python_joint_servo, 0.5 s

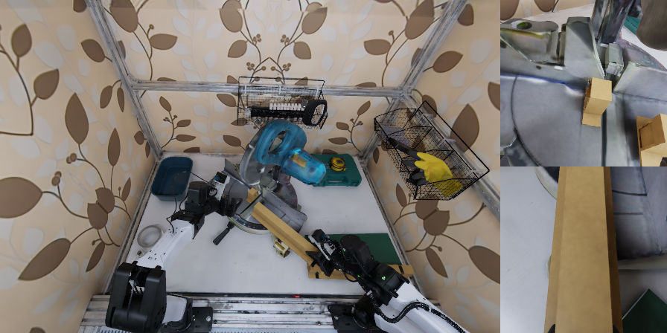R joints 35 37 23 -26 -9 -8, 185 -143 123, 53 56 -63, 73 -68 1, 30. L joints -10 79 49 -3 28 5, 376 153 182, 64 -60 -48, -60 -78 19, 94. Camera -92 96 909, 65 -2 -76, -1 -100 2
right.servo_j([0.607, 0.641, 0.406, -0.462, -0.157, -0.144])
right.gripper.move(0.030)
left.servo_j([-0.183, 1.387, 0.846, -0.046, 0.490, 0.084])
left.gripper.move(0.094)

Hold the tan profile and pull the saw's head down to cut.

right.servo_j([0.606, 0.650, 0.357, -0.421, -0.158, -0.146])
right.gripper.move(0.016)
left.servo_j([-0.181, 1.390, 0.846, -0.044, 0.490, 0.084])
left.gripper.move(0.095)
